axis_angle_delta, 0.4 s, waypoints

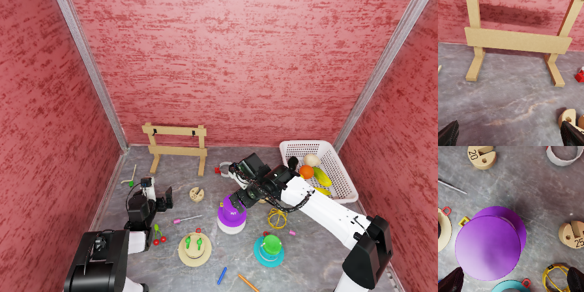R 326 -24 188, 34 25 -90, 66 -75 4, 91. L 392 311 118, 95 -7 -29, -4 -99 11, 91. Camera -97 72 888, 69 0 -72, 1 -100 2

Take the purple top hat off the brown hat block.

right position: -1.0 2.3 -1.0; rotation: -0.32 0.67 0.66 7.4
left position: 0.0 0.0 0.0
